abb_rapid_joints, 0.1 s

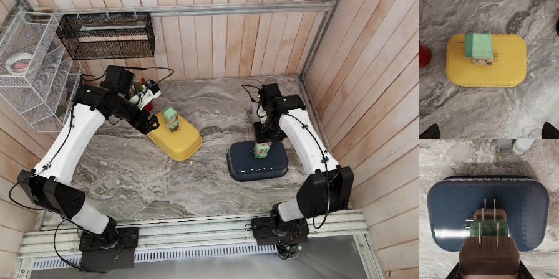R joints 9 80 77 -75 3 6, 267 -269 183, 19 0 -98, 5 -100 1, 42. L joints -22 91 100 -71 9 22, 333 136 264, 36 -33 -87, -72 -69 -4, 92. Camera -188 -47 948, 52 -3 -85, -7 -100 -1
T_ROB_R: MoveAbsJ [9.5,79.9,76.7,-75.1,3.1,5.8], vmax, fine, tool0;
T_ROB_R: g_MoveTo 41.7;
T_ROB_L: MoveAbsJ [-22.1,90.8,99.9,-71.2,9.4,22.3], vmax, fine, tool0;
T_ROB_L: g_MoveTo 92.1;

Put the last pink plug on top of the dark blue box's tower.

T_ROB_R: MoveAbsJ [9.2,79.8,74.9,-73.3,2.5,5.2], vmax, fine, tool0;
T_ROB_R: g_MoveTo 0.0;
T_ROB_L: g_MoveTo 93.1;
